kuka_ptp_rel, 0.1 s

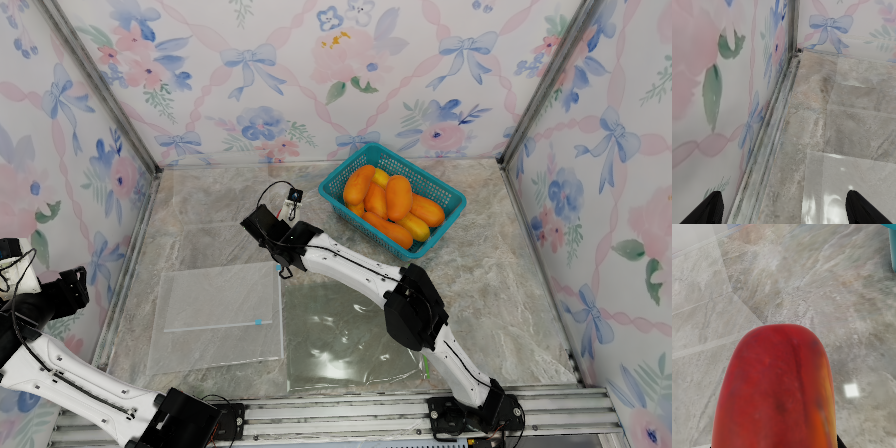R joints 54 134 123 -42 29 59, 412 123 138, 70 14 -70, -13 -94 -31, 41. L joints 65 61 75 -59 41 33, 209 494 318, 82 21 -53, 25 -97 1, 74. Camera -85 -2 918, 55 -1 -84, -3 -100 -1

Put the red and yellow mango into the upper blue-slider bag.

R: PTP_REL {A1 0.60, A2 2.05, A3 2.97, A4 -0.05, A5 -1.20, A6 -2.04}
R: GRIP(36.7)
L: GRIP(74.7)
